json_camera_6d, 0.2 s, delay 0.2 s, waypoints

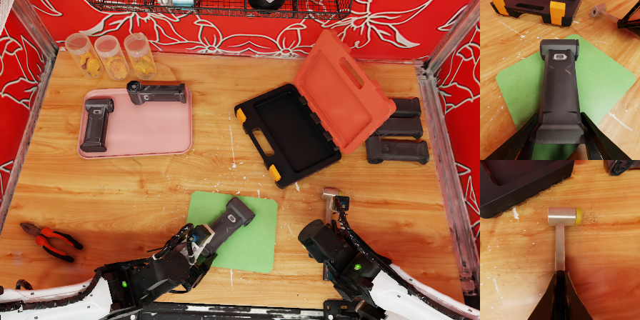R 213 170 843, 10 -22 97, 99 12 -7, 12. L -86 207 818, 53 -22 82, 71 64 -29, 62. Camera 852, 2 -41 -91
{"right": {"position": [0.213, 0.170, 0.843], "rotation": [0.101, -0.967, -0.234, 0.990, 0.121, -0.074], "gripper": 0.012}, "left": {"position": [-0.086, 0.207, 0.818], "rotation": [0.465, -0.733, -0.496, 0.707, 0.645, -0.289], "gripper": 0.062}}

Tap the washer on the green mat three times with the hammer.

{"right": {"position": [0.168, 0.127, 0.770], "rotation": [0.234, -0.964, -0.128, 0.963, 0.212, 0.167], "gripper": 0.000}, "left": {"position": [-0.086, 0.208, 0.821], "rotation": [0.476, -0.740, -0.475, 0.712, 0.641, -0.286], "gripper": 0.022}}
